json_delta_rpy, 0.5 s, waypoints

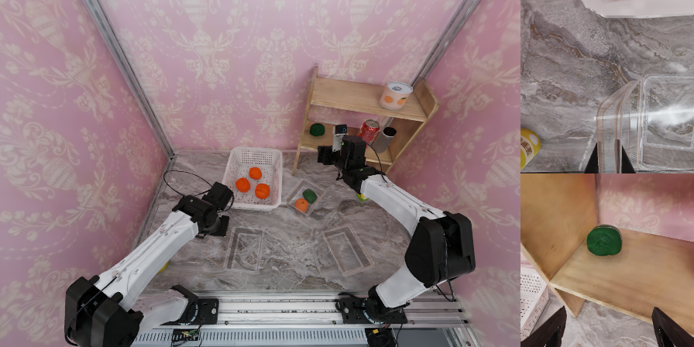R 518 -216 262, 93 4 -36, 5 -100 1, 81. L 232 226 146, 26 8 -96, -13 -99 -12, 13. Camera -53 66 798, 63 0 -77, 0 -100 0

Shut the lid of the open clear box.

{"right": {"position": {"x": 0.0, "y": 0.0, "z": 0.1}, "rotation": {"roll": 0.0, "pitch": -0.1, "yaw": 0.0}, "grip": 0.86}, "left": {"position": {"x": -1.2, "y": -20.9, "z": 8.2}, "rotation": {"roll": 12.9, "pitch": -1.9, "yaw": 0.2}, "grip": 0.11}}
